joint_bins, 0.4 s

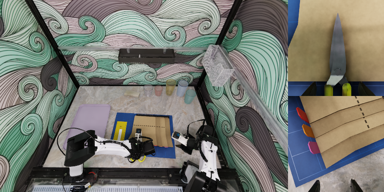R joints -27 55 30 -59 -38 -94, 169 -276 87, 36 51 -78, 90 -41 15, 41. L joints -75 110 65 -35 -30 -70, 171 -24 28, 52 -1 -85, -6 -100 -2, 54. Camera -127 -68 887, 65 1 -76, 1 -100 0

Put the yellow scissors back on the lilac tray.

128 128 128 128 128 128 110 128 128 127 129 128 128 54
